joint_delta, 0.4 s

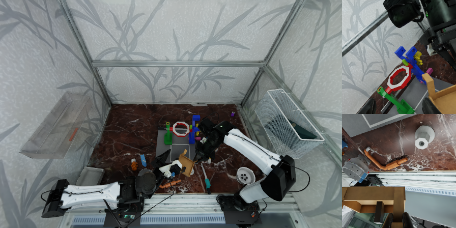R joints 35 87 77 -76 -33 56, 168 -73 184, -28 48 -83, -41 -85 -35, 12. L joints -82 44 27 12 -47 33, 156 52 270, 82 -57 -6, -49 -63 -60, 50. Camera -111 61 894, 64 -1 -77, -1 -100 0

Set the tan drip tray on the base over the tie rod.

R446513561565439514488 L536537487569535518499
